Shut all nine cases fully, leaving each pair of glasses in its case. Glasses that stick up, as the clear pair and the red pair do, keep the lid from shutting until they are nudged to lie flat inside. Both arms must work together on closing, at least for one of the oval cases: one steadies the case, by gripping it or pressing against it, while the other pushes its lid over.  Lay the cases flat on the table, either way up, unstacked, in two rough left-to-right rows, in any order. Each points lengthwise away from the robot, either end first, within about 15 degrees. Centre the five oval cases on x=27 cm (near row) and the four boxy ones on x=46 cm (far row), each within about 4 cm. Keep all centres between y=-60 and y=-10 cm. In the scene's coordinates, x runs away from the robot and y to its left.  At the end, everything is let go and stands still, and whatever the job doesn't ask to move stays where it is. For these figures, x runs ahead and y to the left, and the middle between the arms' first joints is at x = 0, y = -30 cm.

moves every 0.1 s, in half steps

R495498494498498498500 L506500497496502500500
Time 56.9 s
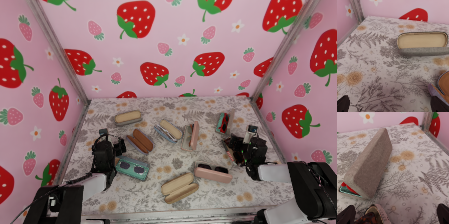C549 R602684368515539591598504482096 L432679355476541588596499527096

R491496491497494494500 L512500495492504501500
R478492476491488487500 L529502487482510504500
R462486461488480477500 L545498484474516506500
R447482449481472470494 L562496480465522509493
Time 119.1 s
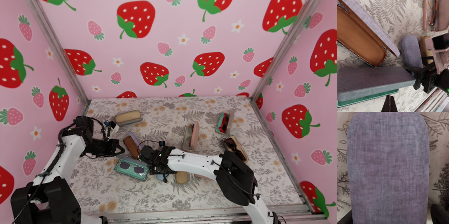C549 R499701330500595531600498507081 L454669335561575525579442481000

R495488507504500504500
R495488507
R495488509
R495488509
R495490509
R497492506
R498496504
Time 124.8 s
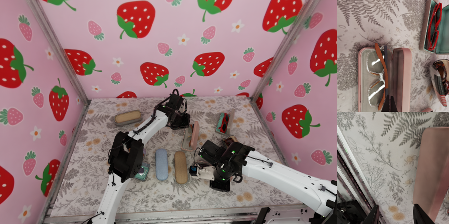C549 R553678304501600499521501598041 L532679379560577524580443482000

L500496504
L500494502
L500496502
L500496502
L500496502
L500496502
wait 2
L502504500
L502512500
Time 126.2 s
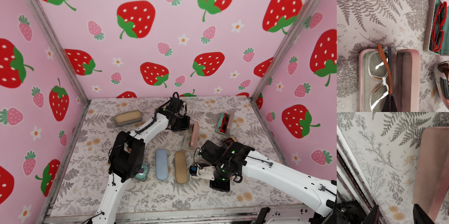C549 R553678304501600499522501598041 L533685379560576525580443482000

L511568493
L508562495
L504556496
L502552496
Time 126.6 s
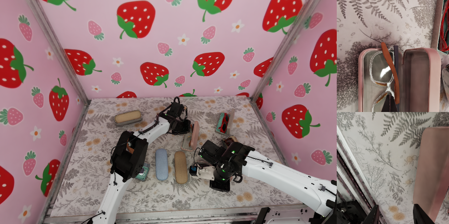C549 R553678304501600499522501598041 L534692379561575526579442481000

L501548494498498502500
L499546492
L499546490
L499544490
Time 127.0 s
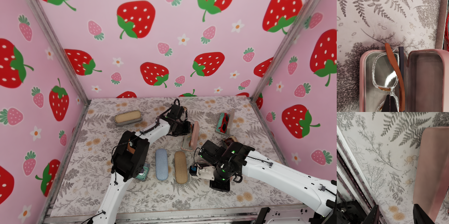C549 R553678304501600499522501598041 L535695379561575527579442481000

L499544490
L497542488494500505500
L497540488494500505500
L497536486494500505500
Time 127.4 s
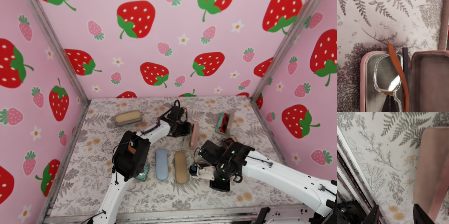C549 R553678304501600499522501598041 L535696379561574527579442481000

L495532486494500505500
L495532486494500505500
L495530486494500505500
L495530486494500505500
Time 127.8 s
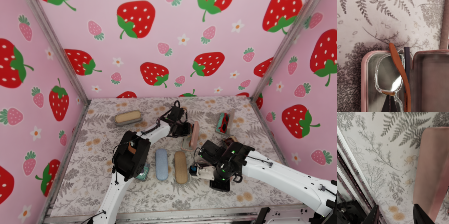C549 R553678304501600499522501598041 L535698379561575527580443481000

L495528488494500503500
L497518492
L500508496
hold
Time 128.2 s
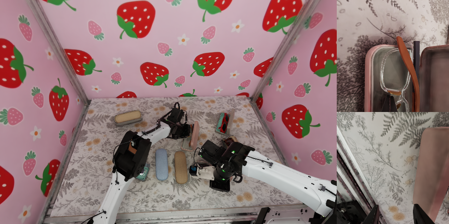C549 R553678304501600499522501598041 L534700378560576526580443482000

hold
L500502498
L500504498
L498504498
L500504498
L500502498
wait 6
L500502496
L497502492
L497502486
L494502478
L494502478
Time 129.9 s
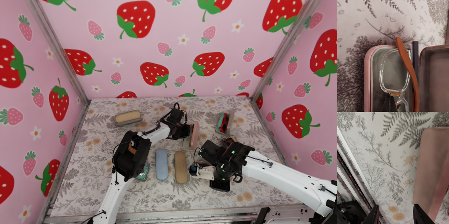C549 R553678304501600499522501598041 L535700378561574528579442481000

L494500474
L491500469494500505500
L491500465494500505500
L490500461493500507500
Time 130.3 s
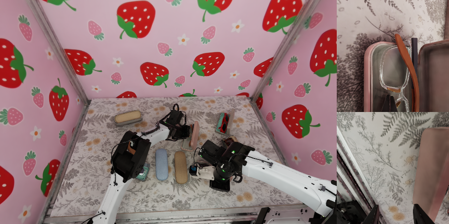C549 R553678304500600499522501598041 L534700377562573529578441480000

L490500461493500507500
L491500467493500507500
L491500473493500507500
L492500475493500507500
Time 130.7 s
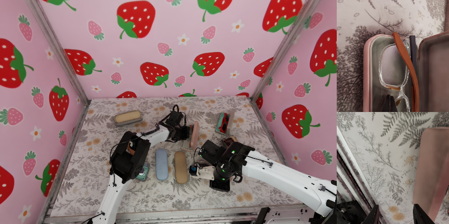C549 R553678304500600499522501598041 L534700376562573529578441480000

L492500475493500507500
L492500477493500507500
L492500477493500507500
L492500479495500507500
L495500484494500505500
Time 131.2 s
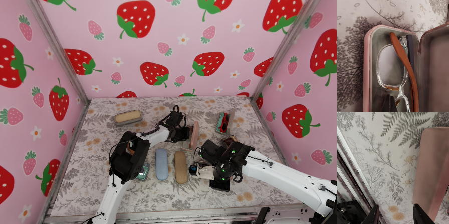C549 R553678304500600499522501598041 L533700373561575527579442482000

L495500492
hold
hold
hold
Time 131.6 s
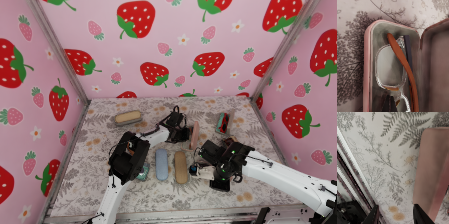C549 R553678304500600499522501598041 L533700372560576526580442482000

hold
L498498498
L498500496
L497500490
L497500486
L497498488
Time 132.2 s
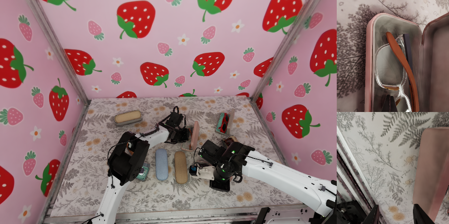C549 R553678304500600499522501598041 L532700371560576525580443483000

L499500490
L501498490
L501498492
L504498496
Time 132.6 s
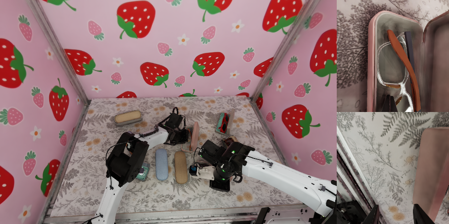C549 R553678304500600499522501598041 L532700369559577525581443484000

L504498500
L504498502
L504498502
L504498502
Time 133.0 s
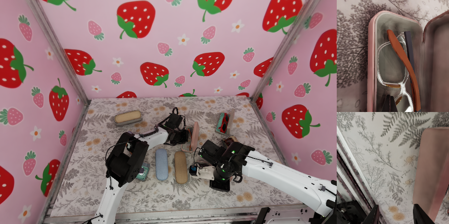C549 R553678304500600499522501598041 L532700369559576525580443483000

L504498502
L504498502
L504498502
L504498500
L504498496
L501498490
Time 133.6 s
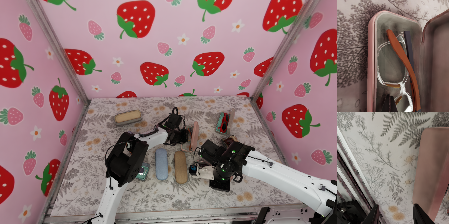C549 R553678304500600499522501598041 L532700369560576526580443483000

L501498486
L501500486
L499500486
L497500486
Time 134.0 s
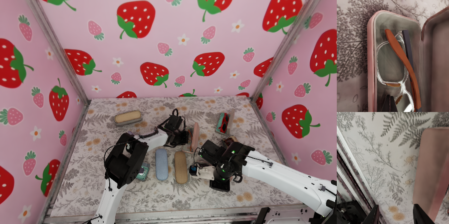C549 R553678304500600499522501598041 L532700367560575527580443482000

L497498488
L497500492
L498500496
L498500496
L498498496
L498498496
L498500496
L498500496
L498500496
hold
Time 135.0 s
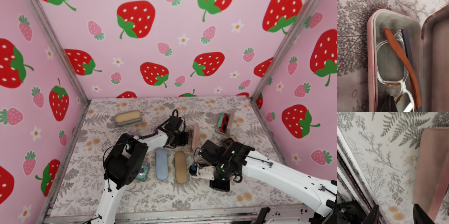C549 R553678304500600499522501598041 L532700366560576526580443482000

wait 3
L500498502
hold
L501494508500496500500
L501490512
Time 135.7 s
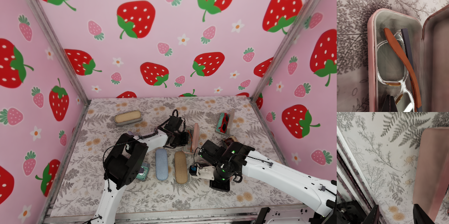C549 R553678304500600499522501598041 L531700366560576526580443483000

L499474516500494500500
L498458520502494502500
L491430531506494503500
L486402543511494505500
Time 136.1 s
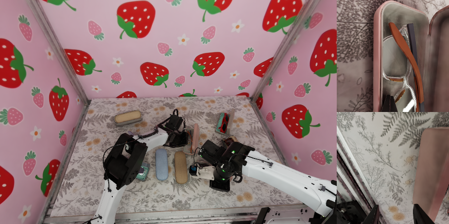C549 R553678304500600499522501598041 L530700363556580521583445488000

L489378555517496509514
L496362567525496512509
L518382561528498516533
L530418547526498518525
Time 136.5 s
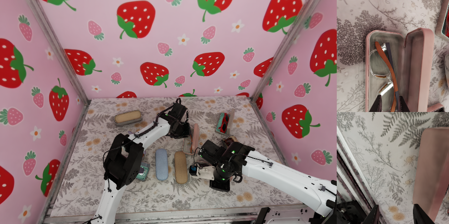C549 R553678304500600499522501598041 L531683368551583524586451487027

L541478530520500516540
L546534522513500515538
L518566526509498511540
L496560541512494505525
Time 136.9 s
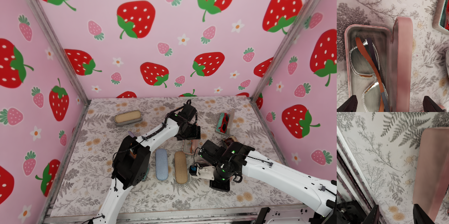C549 R553678304500600499522501598041 L537688365545587521589458484083

L471530553518494498510
L460510564522494494500
L460488570525494492468
L470468571527496489468
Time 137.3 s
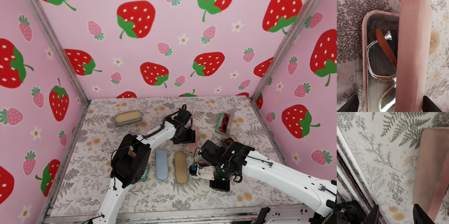C549 R553678304500600499522501598041 L532695365544588519590458486075

L476466564528496495467
L487462559526496496484
L503458552530498503491
L506460546533498513500
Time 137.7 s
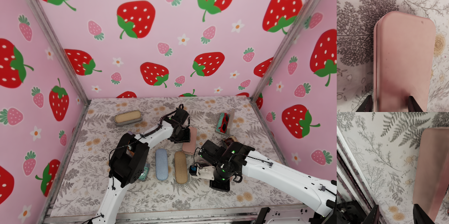C549 R553678304500600499522501598041 L529696366543588521590459486042

L512456543539496527504
L518454541543496534500
L518456541539496527500
L516464543534496525516
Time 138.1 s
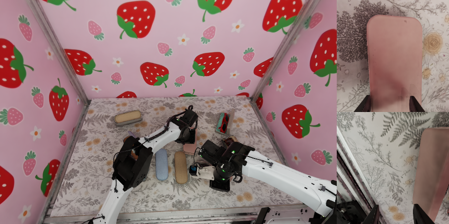C549 R553678304500600499522501598041 L532692364530591529595475481049

L508474545532494523515
L510478547532494525508
L510484541528496524500
L515486537528496522527
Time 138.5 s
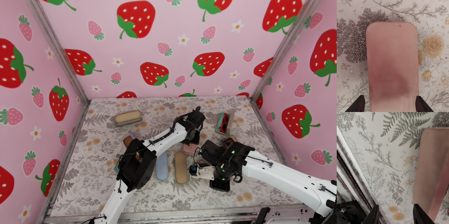C549 R553678304500600499522501598041 L534690365518592536597489480067

L513486537528496522527
L510484539526496518515
L508484543523496512500
L504486544520496504500
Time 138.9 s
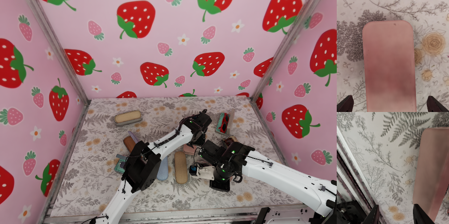C549 R553678304500600499522501598041 L535690364510591539598499479087

L502486544518496500500
L506486544518496498500
L506488544518496498500
L508488539516498497500
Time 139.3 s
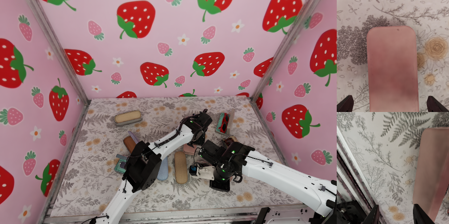C549 R553678304500600499522501598041 L535690366508590543598501479087

L509490529514498497500
L508490519508500497500
L505492512506500497500
L503496506
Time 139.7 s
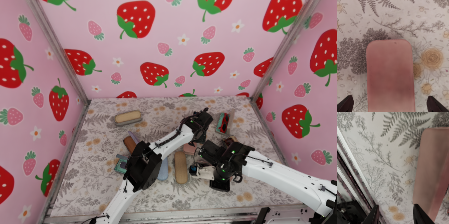C549 R553678304500600499522501598041 L536688369509588547598501479087

hold
L496504496
L496504496
L496504496
L496504496
L496504496
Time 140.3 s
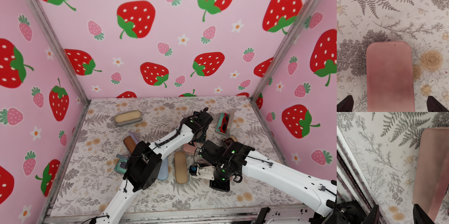C549 R553678304500600499522501598041 L536688369509587548598501480087

L498504496
hold
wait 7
L500504498
L500512498500498498500
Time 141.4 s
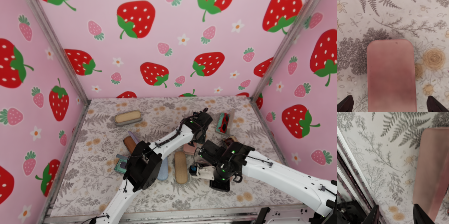C549 R553678304500600499522501598041 L536690369508588547598501480087

L500532498500496498500
L504542502502494498500
L509542505504492496500
L511544509503492494500
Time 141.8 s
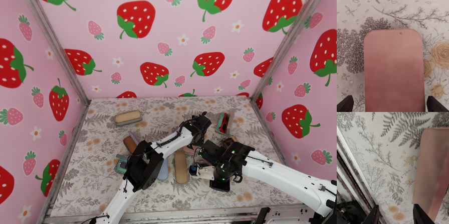C549 R553678304500600499522501598041 L535695368508589546598502481087

L507540509504492496500
L505538508502494498500
L505530506502494500500
L503522506
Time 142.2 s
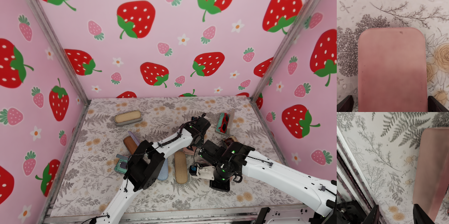C549 R553678304500600499522501598041 L535698369508588546598501482087

L502518504502494500460
L500518504502496500460
L498518504500496500477
L498518504500496500479
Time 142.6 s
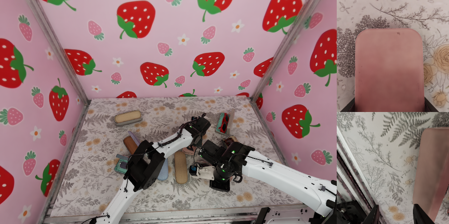C549 R553678304500600499522501598041 L535698369508588547598500482069

L498518502500496500479
L500518502500496500479
L500518502
L498518502
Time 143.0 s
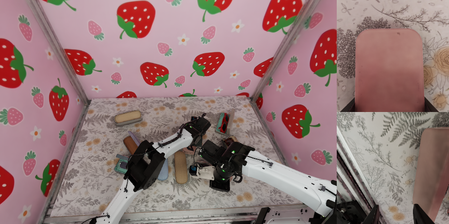C549 R553678304500600499522501598041 L535698369508587548599500484069

L498510500
L500502496
L496486498
L490472503498498502490
L475462514498492502490
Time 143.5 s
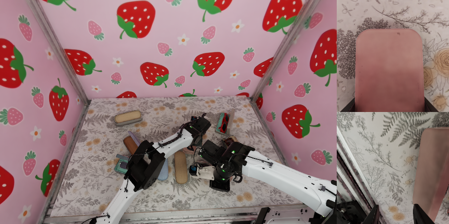C549 R553678304500600499522501598041 L536698370508587548599500484069

L460454524498486502490
L439458538498480502490
L424460549500474502490
L441462540502480500490
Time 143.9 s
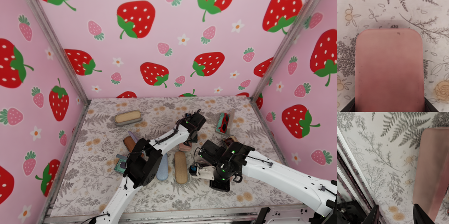C549 R553678304500600499522501598041 L527698375502589546600501495069

L455472532504484500490
L468480525504488500490
L478482520504492500490
L483492514504494500504
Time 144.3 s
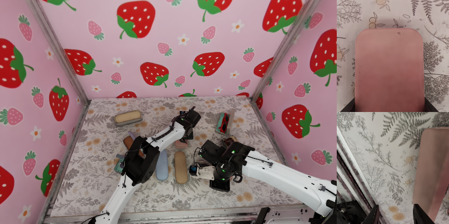C549 R553678304500600499522501598041 L523698378499588547600500501069

L487502513
L485508513
L485508509
L484512505
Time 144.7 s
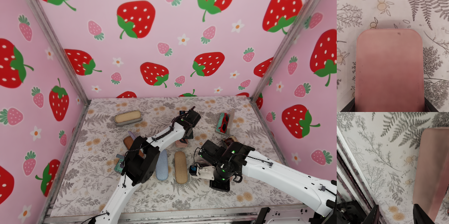C549 R553678304500600499522501598041 L523698379499587549600500502069

L484516503
L484516501
L484516499494498503500
L488516497494498503521
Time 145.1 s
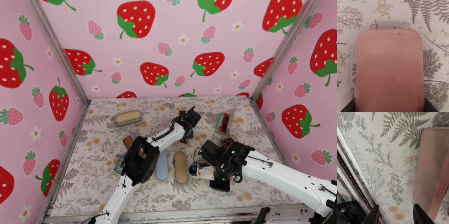C549 R553678304500600499522501598041 L523698380499586550600499502072

L489516495494498503521
L489504495494500503514
L493478495
L493478495
L493478495
L493478495
L494478497
L496478496
L496478496
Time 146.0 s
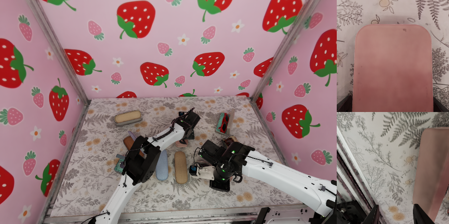C549 R553678304500600499522501598041 L522701380498587549600500504089

L496478496
L498478498
L500480500
L504480502
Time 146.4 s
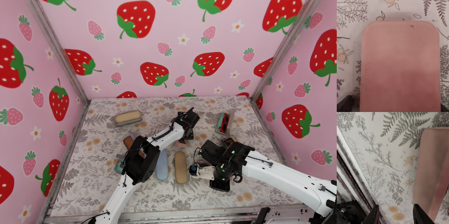C549 R553678304500600499522501598041 L520701379497588547600502504089

L506482503
L506482503
L506482503
L506482503
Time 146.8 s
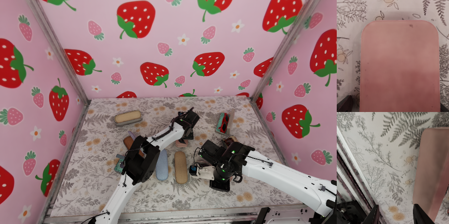C549 R553678304500600499522501598041 L521701379497588547600502503089

L506482503
L504484504
L504488504
L504494504
